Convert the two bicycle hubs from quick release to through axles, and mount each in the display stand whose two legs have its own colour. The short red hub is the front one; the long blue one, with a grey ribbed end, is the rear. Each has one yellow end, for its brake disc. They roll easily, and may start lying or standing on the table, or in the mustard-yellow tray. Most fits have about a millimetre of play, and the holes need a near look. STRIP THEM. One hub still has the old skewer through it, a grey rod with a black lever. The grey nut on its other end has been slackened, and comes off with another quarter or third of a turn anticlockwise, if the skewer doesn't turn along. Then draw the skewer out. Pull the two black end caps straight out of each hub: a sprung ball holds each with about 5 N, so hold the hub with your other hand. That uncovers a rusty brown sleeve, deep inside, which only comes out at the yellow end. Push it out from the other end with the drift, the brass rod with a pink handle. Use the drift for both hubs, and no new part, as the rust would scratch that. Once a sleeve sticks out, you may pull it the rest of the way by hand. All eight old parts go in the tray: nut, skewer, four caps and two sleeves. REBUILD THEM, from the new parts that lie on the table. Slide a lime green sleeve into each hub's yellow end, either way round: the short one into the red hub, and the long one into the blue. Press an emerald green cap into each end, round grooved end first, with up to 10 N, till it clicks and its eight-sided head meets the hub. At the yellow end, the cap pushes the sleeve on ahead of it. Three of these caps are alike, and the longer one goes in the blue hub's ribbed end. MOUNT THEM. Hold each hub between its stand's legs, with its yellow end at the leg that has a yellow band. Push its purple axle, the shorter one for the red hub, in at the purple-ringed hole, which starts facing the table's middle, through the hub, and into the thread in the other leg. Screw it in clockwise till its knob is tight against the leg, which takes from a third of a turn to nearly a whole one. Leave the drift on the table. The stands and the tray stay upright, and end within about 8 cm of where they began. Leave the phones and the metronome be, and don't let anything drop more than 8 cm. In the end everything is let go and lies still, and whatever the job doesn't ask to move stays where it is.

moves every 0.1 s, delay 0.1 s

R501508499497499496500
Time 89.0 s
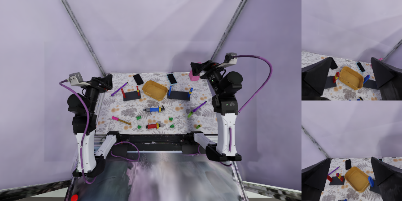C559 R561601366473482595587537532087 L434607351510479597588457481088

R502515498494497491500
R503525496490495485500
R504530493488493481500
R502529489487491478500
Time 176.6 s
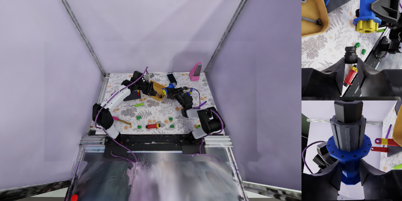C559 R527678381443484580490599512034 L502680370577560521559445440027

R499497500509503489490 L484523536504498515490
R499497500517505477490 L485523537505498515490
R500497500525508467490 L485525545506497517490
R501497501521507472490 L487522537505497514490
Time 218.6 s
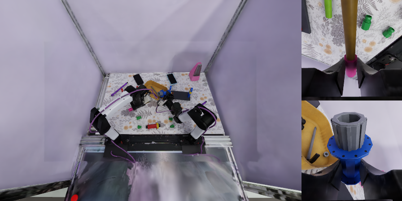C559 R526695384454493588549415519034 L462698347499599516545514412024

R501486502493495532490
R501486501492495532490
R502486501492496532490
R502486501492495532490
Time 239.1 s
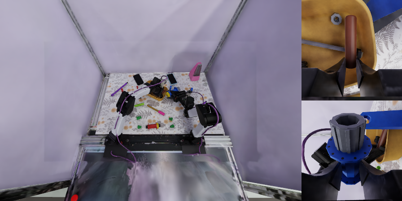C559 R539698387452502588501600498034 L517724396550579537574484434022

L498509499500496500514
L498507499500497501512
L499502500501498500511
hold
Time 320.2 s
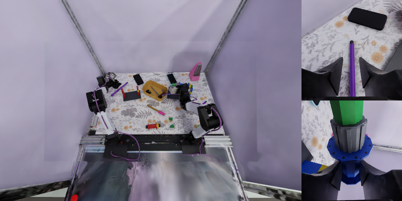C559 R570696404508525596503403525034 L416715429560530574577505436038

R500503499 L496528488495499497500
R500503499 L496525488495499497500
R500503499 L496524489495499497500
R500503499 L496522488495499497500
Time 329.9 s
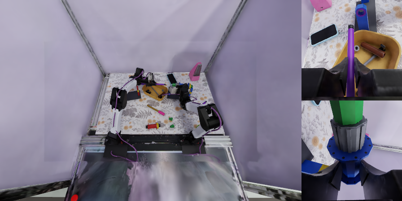C559 R570697404509526596503404526034 L508704412595531502494524403015

L511501487498507498490
L512498491500505497490
L515497493501504497490
L516496493501504496490
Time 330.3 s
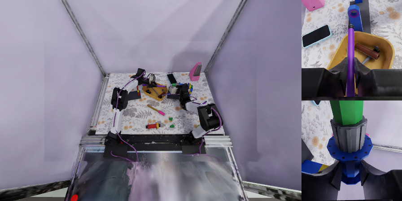C559 R570697404509526596503404526034 L510705409595532498490521403015

L516496495501504496490
L515497498501503497490
L514497499501502497490
L513497499502502497490
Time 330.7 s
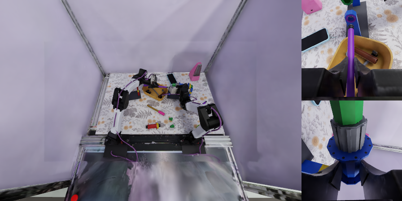C559 R570697404509526596503404526034 L513705408595532496489520403015

L510496499502502497490
L508496501503502497490
L505496502502501497490
L505496502502501497490
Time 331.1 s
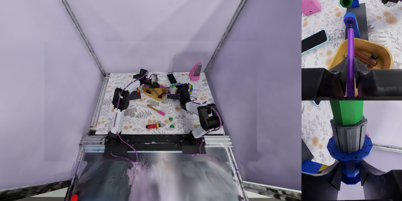C559 R570697404509526596503404526034 L515705407595531495488520403015

L505497502502501497490
L504498501502501498490
L504499499
L503500498
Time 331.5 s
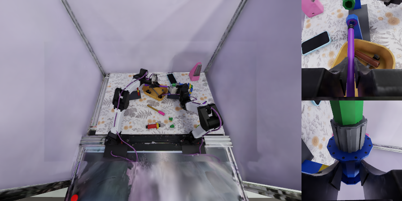C559 R570697404509526596503404526034 L516704408595530496489522403015

L502501497
L501501498
L499501498
L499501498
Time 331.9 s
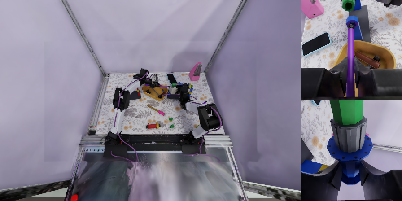C559 R570697404509526596503404526034 L517704408595530496488523403015

L499501498
hold
hold
hold
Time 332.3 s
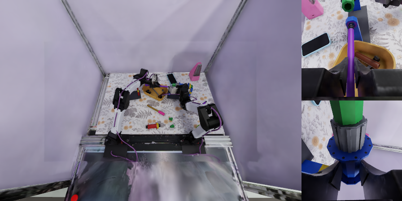C559 R570697404509526596503404526034 L517704408596529495488523403015

hold
L499501499
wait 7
R499503500
R498505499
R498505499
R498505500
R498504500
R498504501
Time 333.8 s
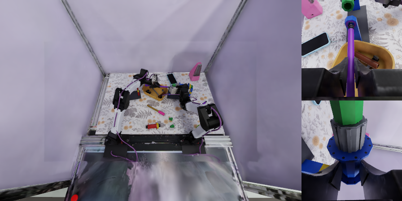C559 R571697404509526596503403526034 L516704408595529495488522403015

R498504501
R498505501
R498505501
R499505500
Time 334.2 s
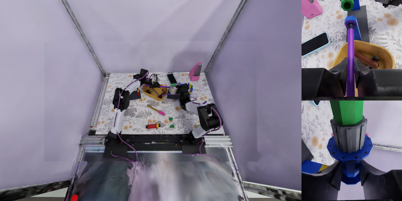C559 R570697404509525596503403525034 L516704408595529495488522403015

R500504500
hold
hold
hold
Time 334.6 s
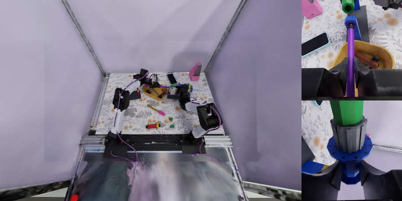C559 R570698404509526596503403526034 L516704408595529495488522403015

R500503500
R500505500
R500508500
R500510500
R500508500
R500509500
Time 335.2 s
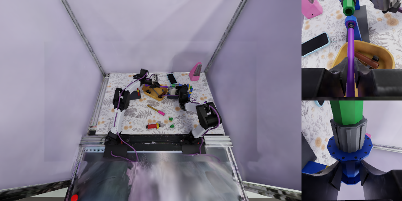C559 R570700404509526596503403526034 L516704408595529495488522403015

R501510499
R501508500
R500506500
R500506500
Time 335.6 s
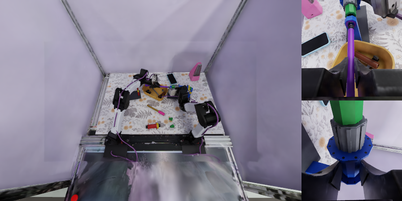C559 R570704404509527596503404527034 L516704408595529495488522403015

R500505500
R500506500
R500506501
R500504501
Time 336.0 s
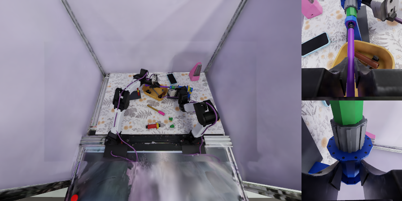C559 R570706404509527596503404527034 L516704408595529495488522403015

hold
hold
hold
hold
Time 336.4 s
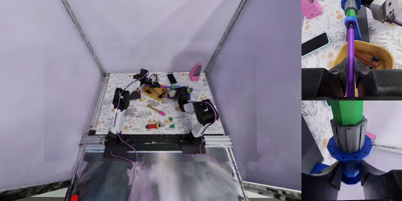C559 R570707404509526596503404526034 L516704408595529495488522403015

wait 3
L503500500
L506500499500501501490
L506500500
L505500500
L505499502
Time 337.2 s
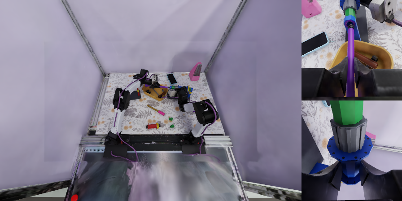C559 R570707404509526596503403526034 L517705407595530494487520403015

L505498503
L505497504
L504497504
L504498504
L503501503
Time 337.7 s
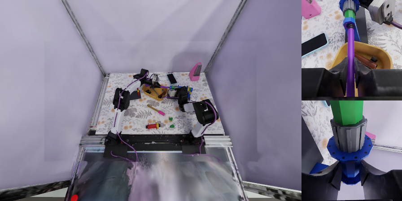C559 R570707404509526596503403526034 L517704407595530494487521403015

L502504502
L502504501
L501503501
L499502501
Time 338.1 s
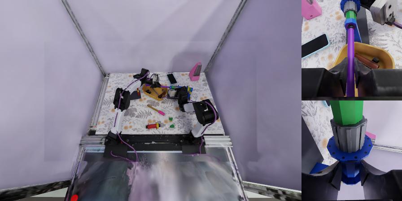C559 R570707404509526596503403526034 L518704407595530494487522403015

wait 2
L501501500
L503501500
L504501500
L506501500
L507501499501499500490
L508500499
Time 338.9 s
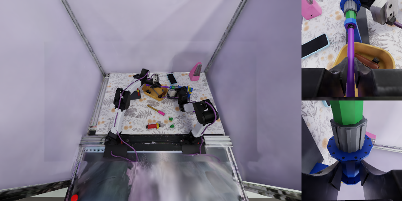C559 R570707404509526596503403526034 L519704407595530494487522403015

L509501499
L509501499
L509501499
L510501499
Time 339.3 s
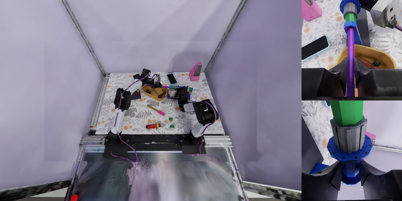C559 R570707404509526596503403526034 L521704407595531494487524404015

L510501499
L511501499
L512501499
L511501499
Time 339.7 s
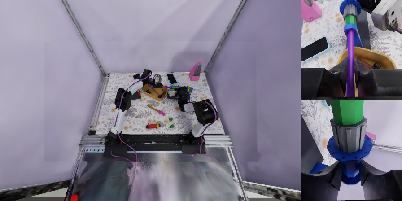C559 R570707404509526596503403526034 L523704407595531494487524404015

L511500499
L511500499
L511501499
L512500499
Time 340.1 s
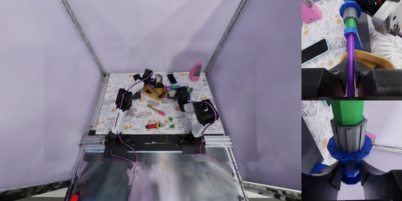C559 R570707404509526596503403526034 L526704406595531494487524404015

L512500499
L511500499
L511500499
L511500499
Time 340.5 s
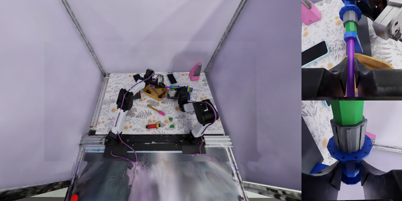C559 R570707404509526596503403526034 L528704406595531494487524404015

L511500499
L512500499498499500490
L512500499
L512500499
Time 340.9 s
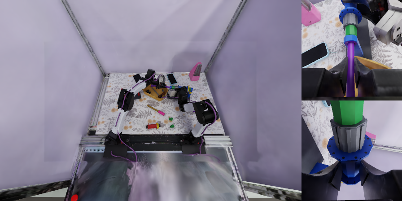C559 R570707404509526596503403526034 L531704406595531494487523404015

L510500499
L510500499
L507500499
L505500499
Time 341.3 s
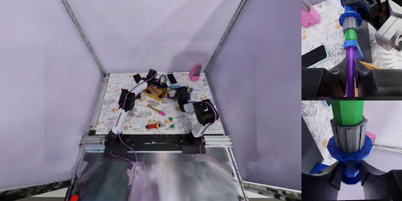C559 R570707404509526596503403526034 L534704406595531494486523404015

L503500500
L503500500
L503500500
L503500500
L503500500
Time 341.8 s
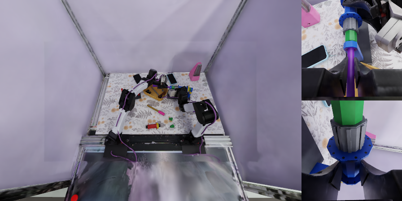C559 R570707404509526596503403526034 L534704405595531494487522403015

hold
hold
hold
hold
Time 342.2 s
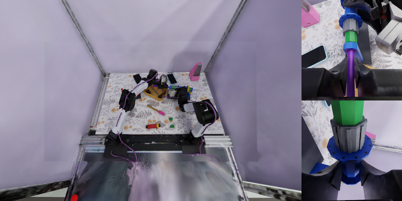C559 R570707404509526596503403526034 L535704405595531494487521403015

hold
hold
L499500501500500500518
L499500501500501500518
L499500501500501500517
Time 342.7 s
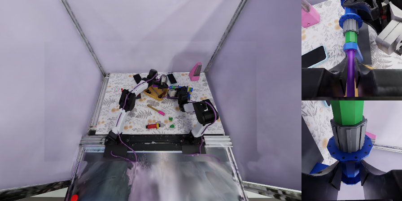C559 R570707404509526596503403526034 L535704405595531495487522403023

hold
L498501498
L497502498
L498502498
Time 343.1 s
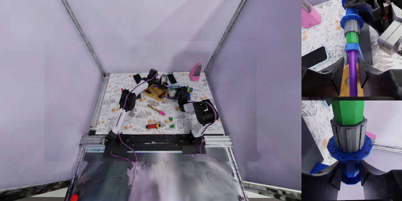C559 R570707404509526596503403526034 L535704406595531495487522403032

L487502501496500498510
L477502503493500496510
L465504504489501494508
L454503507486500493500
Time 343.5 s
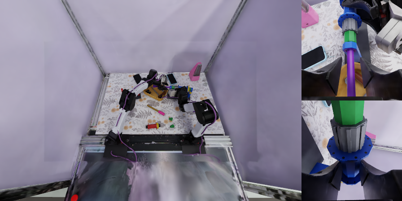C559 R570707404509526596503403526034 L534706405595530492486519403042

L449496508485500491500
L451493505485501490500
R500504499 L463494500488500493500
R500504499 L465496501488500494500
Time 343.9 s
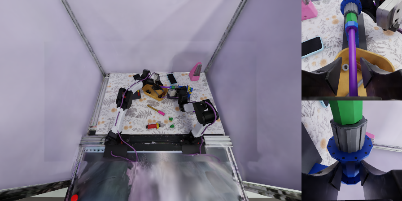C559 R570706404509524597503403524034 L521707409597521489487507401043

R500504499 L471497498489500495500
L476491496491502494500
L478491496492502495500
L480491497493502495500
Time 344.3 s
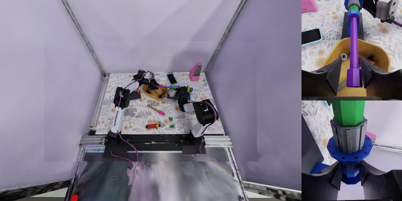C559 R570707404509526596503404526034 L512709410598516488489497401043

L482493497494501496500
L485495496495501496500
L486497495495501497500
L486496496495501497500
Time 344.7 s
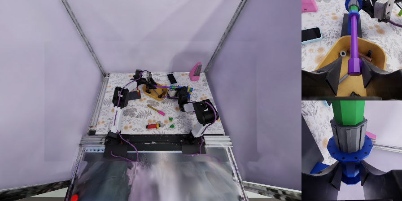C559 R570707404509526596503404526034 L508708410598512487488493401043

L486494497496501497500
L487495497496501498500
L490497496497501498500
L493498496497501499500
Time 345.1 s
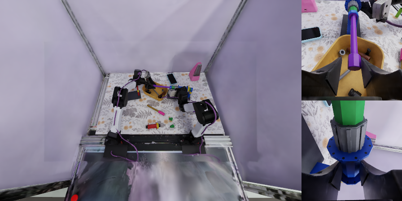C559 R570707404509526596503404526034 L506707411599510487487491401043

L495499495
L495499496
L495499496
L495500496
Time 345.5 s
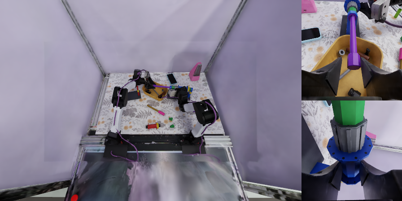C559 R570707404509526596503404526034 L505707411599509486487491401043

L495500497
L497498498
L499494499
L500494499
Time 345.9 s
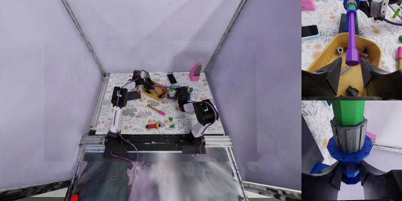C559 R570707404509526596503404526034 L504709410599509486487488402043

L501494499
L501494499
L501494499
L501494499
L501496500
hold
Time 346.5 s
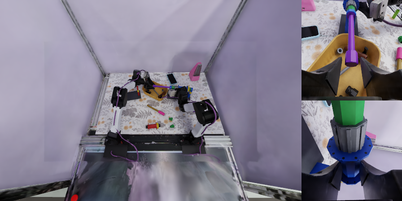C559 R570707404509526596503404526034 L504707410599508486487488402043

hold
hold
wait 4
L501501500500500500460
L500501500500500500460
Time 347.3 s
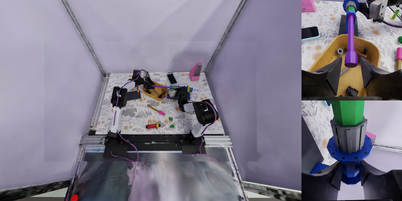C559 R570707404509526596503403526034 L504707410599508486487488402036

L500501501500499500472
L500501501500499500477
L500501501500500500477
L500501501501500500477
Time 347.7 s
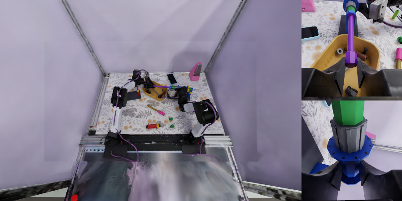C559 R570707404509526596503403526034 L504707410599508486487488402025

hold
hold
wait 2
L503500500
L506500499
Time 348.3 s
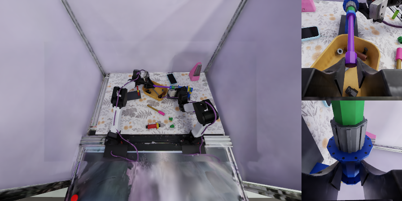C559 R570707404509526596503403526034 L504707410599508486487488402025

L507499499
L508498500500499502490
L510498500
L512497500
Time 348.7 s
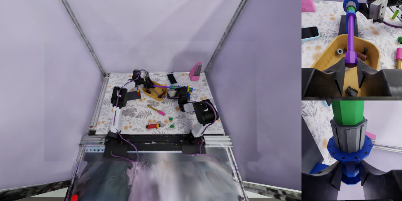C559 R570707404509526596503403526034 L504707410599508486487488402025

L514496500501499503490
L516496500
L516495500
L515496500
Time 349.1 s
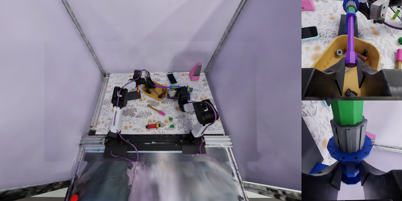C559 R570707404509526596503403526034 L506707409598510486487487402025

L514496500
L514496501
L516495500
L517496500
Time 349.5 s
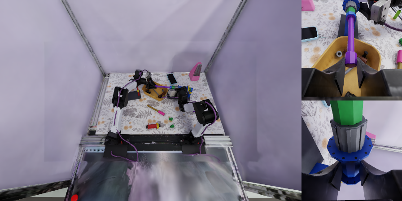C559 R570707404509526596503403526034 L508707409598511486488487402025

L516496501
L516496501
L516496501
L516497501
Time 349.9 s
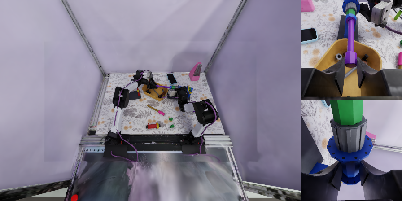C559 R570707404509526596503403526034 L511707408598511486488487402025

L516497501
L516497501
L515497501
L516498501
